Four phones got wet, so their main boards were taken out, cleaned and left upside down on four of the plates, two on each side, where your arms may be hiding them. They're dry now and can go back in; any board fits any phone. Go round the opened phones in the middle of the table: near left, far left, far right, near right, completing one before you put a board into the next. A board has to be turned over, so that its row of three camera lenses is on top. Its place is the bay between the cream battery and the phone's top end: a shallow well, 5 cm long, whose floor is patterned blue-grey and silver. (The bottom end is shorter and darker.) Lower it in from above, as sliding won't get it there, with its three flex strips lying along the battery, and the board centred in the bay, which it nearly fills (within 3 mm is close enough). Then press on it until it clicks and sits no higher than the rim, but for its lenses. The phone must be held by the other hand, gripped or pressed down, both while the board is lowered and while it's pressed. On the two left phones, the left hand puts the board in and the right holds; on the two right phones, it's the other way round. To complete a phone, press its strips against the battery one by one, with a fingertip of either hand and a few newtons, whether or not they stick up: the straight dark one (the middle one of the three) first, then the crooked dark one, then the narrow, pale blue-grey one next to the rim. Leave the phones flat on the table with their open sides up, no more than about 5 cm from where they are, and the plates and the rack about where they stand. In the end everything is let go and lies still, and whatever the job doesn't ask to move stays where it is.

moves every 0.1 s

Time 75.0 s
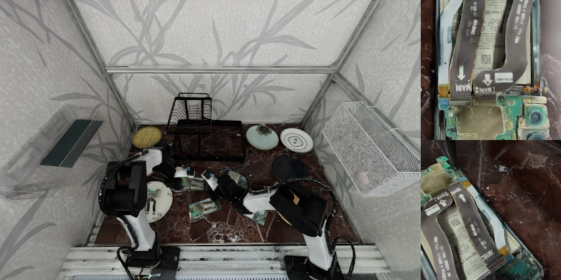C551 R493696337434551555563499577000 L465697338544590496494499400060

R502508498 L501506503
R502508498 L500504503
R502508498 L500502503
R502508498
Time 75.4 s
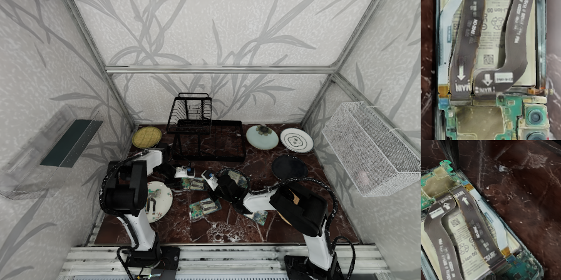C551 R493696337434551555563499577000 L465698338544590497494500400060

R502508498
R503508498
R502508498
R502508498
R502508498
R502508498
R502508498
R502508498
R502508498
R503508498
R502508498 L500500501501500501514
R502508498 L500500500501500501513
R502508498 L500500501501500501509
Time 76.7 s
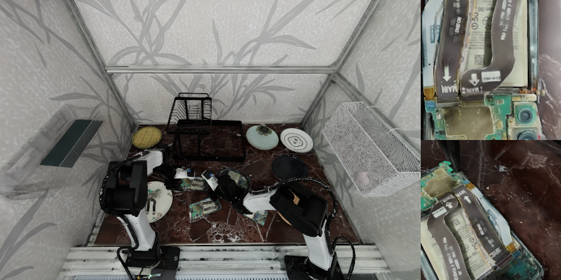C551 R493696337434551555563499577000 L465698337544590496494498400072

R503508498 L500498505
R502508498 L500498506
R502508498 L500498506
R502508498 L497490505502497501500
R502508498 L494483505501493502500
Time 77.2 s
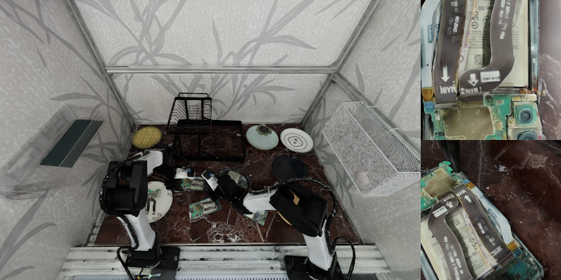C551 R493696337434551555563499577000 L465698337544590496495497400072

R502508498 L496481505500485505500
R502508498 L499479506501478507500
R502508498 L502483505499473510500
R502508498 L505490499496470511500
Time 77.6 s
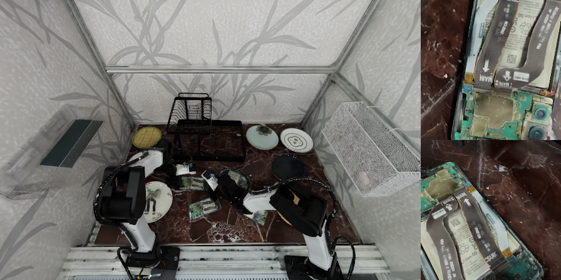C551 R493696337434551555563499577000 L466693340537593506514501401072

R502508498 L504498495493471514460
R502508498 L501501493492473516460
R502508498 L500501495493476519460
R502508498 L499500496493479520467
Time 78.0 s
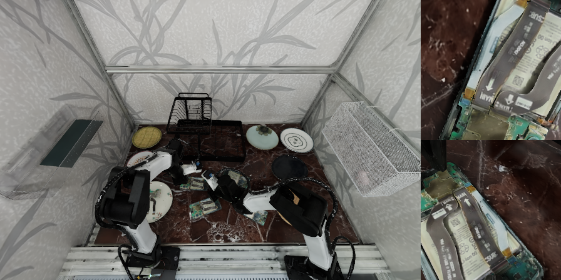C551 R493696337434551555563499577000 L469695339523597506534498406023

R502508498 L498501498493481520477
R502508498 L496505497492483520500
R503508498 L493511493492486516500
R503508498 L491512491493490512500
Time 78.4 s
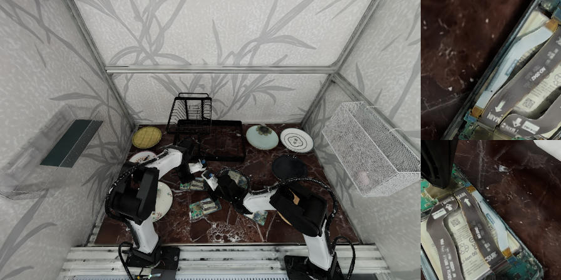C551 R493696337434551555563499577000 L471696340505600505547502412000

R502508498 L491507492495493508500
R502508498 L493504494496496505500
R502508498 L494506495496497504500
R502508498 L494511495496498503500
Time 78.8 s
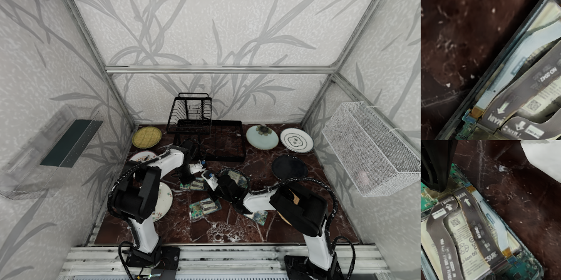C551 R493696337434551555563499577000 L470697340501600504551503414000

R502508498 L493517488493499504500
R502508498 L491522482490499504500
R502508498 L491523479489499505500
R502508498 L490524477488499505500
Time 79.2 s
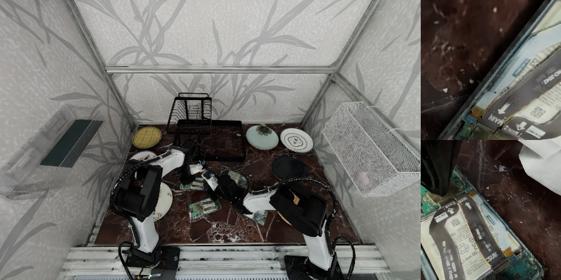C551 R493696337434551555563499577000 L470699340500600503551502414000

R502508498 L491522479489499505500
R503508498 L490520480490499504500
R502508498 L493504488494499503500
R502508498 L496488495498499502500
R502508498 L496489495
R502508498 L496490495
R502508498 L496491497
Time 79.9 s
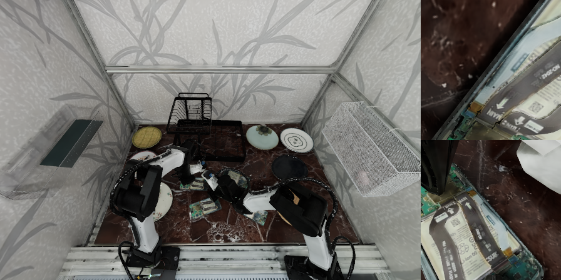C551 R493696337434551555563499577000 L470698339500600502552502414000

R502508498 L497492497
R502508498 L497492497
R502508498 L497492497
R502508498 L497493498
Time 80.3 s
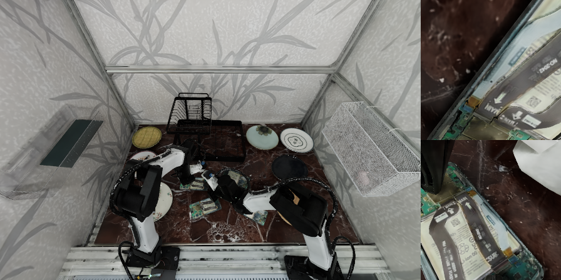C551 R493696337434551555563499577000 L469698338499600500552501415000

R502508498 L498494499
R502508498 L499496500
R502508498 L500498500
R503508498
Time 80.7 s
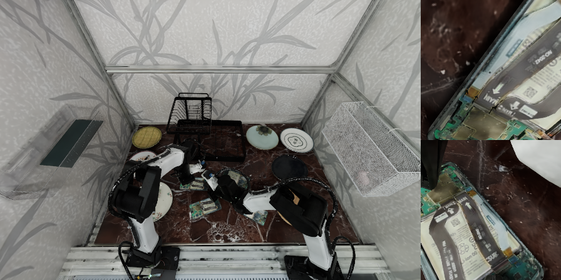C551 R493696337434551555563499577000 L469696338498600500552501415000

R503508498
R502508498
R497494502502500502500
R493480507505500506500
R489466511509500510500
R492455508509500510500
R494444505509500510500
R494446505508500510500
R489447510510500511500
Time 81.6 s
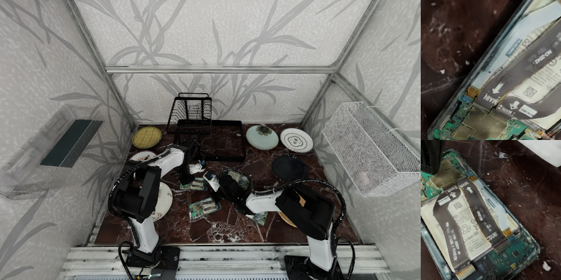C551 R496696335436555553563499577000 L469696338498600500552501415000

R495443505509500510500
R504438497507500508500
R507436494506500507500
R504425497510500511540
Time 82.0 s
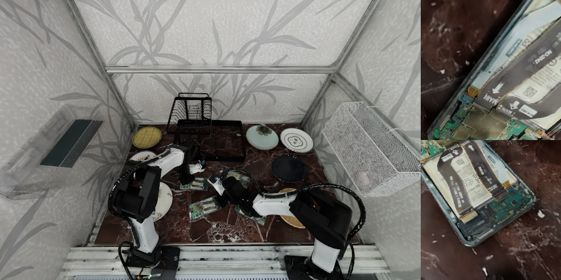C551 R504695328441565549563499578008 L469696338498600500552501415000

R493428507513500515540
R496430504513500515540
R494432505513500515540
R500425501514500516540 L503496501501504500500
